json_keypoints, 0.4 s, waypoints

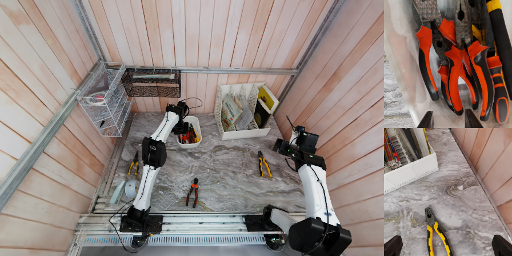R 303 -417 225, 68 -27 -68, -37 -93 0, 90. L 482 122 88, 13 -12 -98, -6 -99 12, 29. Camera -121 73 892, 63 -1 -78, -1 -100 1
{"right": {"points": [221.8, -384.9, 306.9, 323.9, -366.6, 225.3, 283.0, -468.1, 224.9]}, "left": {"points": [466.8, 136.7, 206.5, 480.3, 97.5, 91.2, 483.3, 146.4, 85.5]}}

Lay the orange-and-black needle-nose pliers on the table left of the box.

{"right": {"points": [221.9, -385.0, 306.9, 323.9, -366.5, 225.3, 283.0, -468.2, 224.7]}, "left": {"points": [472.8, 125.9, 156.0, 488.2, 87.2, 41.0, 490.8, 134.1, 35.3]}}
